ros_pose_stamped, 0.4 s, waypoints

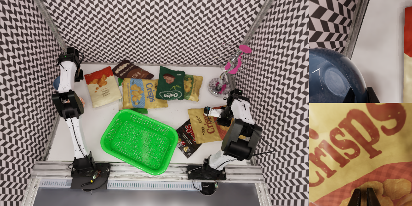R 263 -396 80, 1 3 -100, 93 -36 0, 6. L 493 479 128, 12 42 -90, 31 -87 -37, 15. Camera -140 -19 1000, 49 0 -87, 2 -100 1
right_pose: {position: {x: 0.2632, y: -0.3965, z: 0.0796}, orientation: {x: -0.826, y: -0.564, z: -0.013, w: 0.011}}
right_gripper: {position: 0.0062}
left_pose: {position: {x: 0.4934, y: 0.4792, z: 0.1279}, orientation: {x: -0.964, y: -0.142, z: -0.093, w: 0.206}}
left_gripper: {position: 0.0155}

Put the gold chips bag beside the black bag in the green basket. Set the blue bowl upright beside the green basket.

right_gripper: {position: 0.0046}
left_pose: {position: {x: 0.4949, y: 0.4790, z: 0.1228}, orientation: {x: -0.964, y: -0.140, z: -0.089, w: 0.207}}
left_gripper: {position: 0.0110}
